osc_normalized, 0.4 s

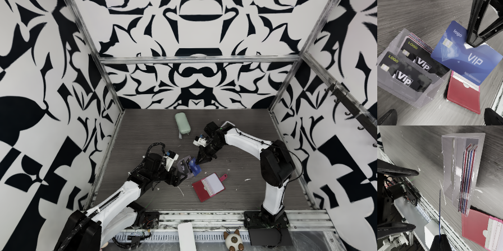R 244 16 129, -34 63 -70, 22 -67 -71, 0. L 198 110 105, 32 -73 -60, -59 -65 48, 90. Camera -122 64 896, 62 0 -78, 0 -100 0

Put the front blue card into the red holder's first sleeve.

[-0.055, -0.026, -0.051, 0.149, 0.070, 0.014, 0.99, -0.084, -0.038, 0.024, 0.108, -0.293, -0.178, -1.00]
